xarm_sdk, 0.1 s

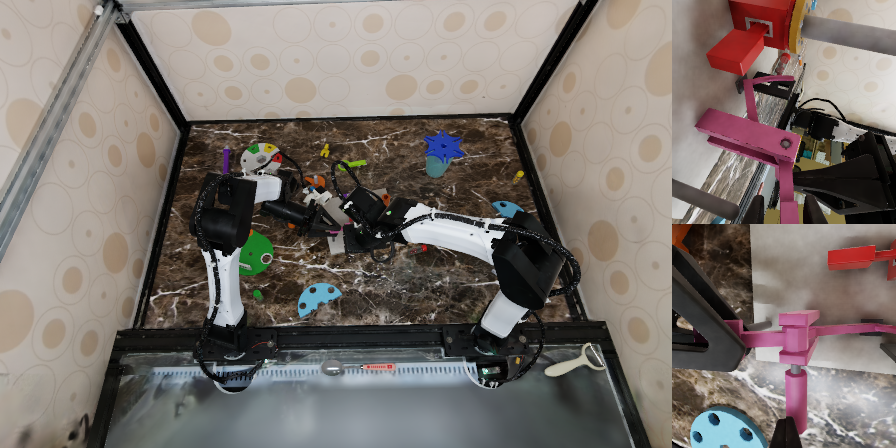R 235 11 89, 21 33 -92, 18 -94 -30, 0. L 281 57 82, -31 -91 -26, 8 -29 95, 24. Camera -150 43 923, 47 1 -88, -2 -100 -2
right.set_servo_cartesian([234.5, 10.5, 89.0, -162.2, -14.8, 6.4])
right.set_gripper_position(0)
left.set_servo_cartesian([280.9, 57.5, 82.4, 105.1, 9.4, -16.4])
left.set_gripper_position(221)

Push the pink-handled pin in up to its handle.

right.set_servo_cartesian([233.9, 7.8, 78.2, -163.5, -13.1, 7.3])
left.set_servo_cartesian([280.9, 57.5, 82.4, 105.2, 9.3, -16.4])
left.set_gripper_position(222)
